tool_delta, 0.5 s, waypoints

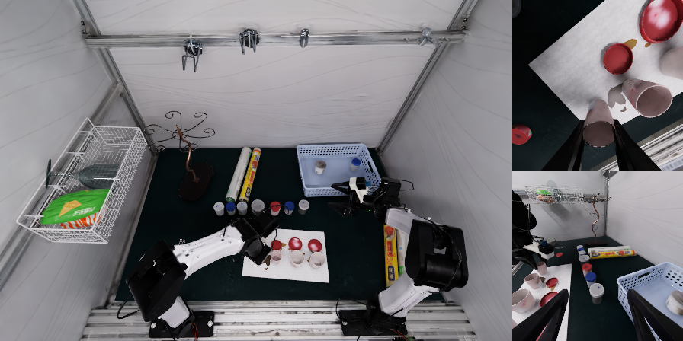R 278 738 464, -94 10 33, 33 1 94, 78. L -3 847 290, 14 98 13, 78 -3 -63, 38. Camera 905, -1 78 62, 100 1 0

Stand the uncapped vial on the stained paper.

R502499500501500499501 L498497503503498500493
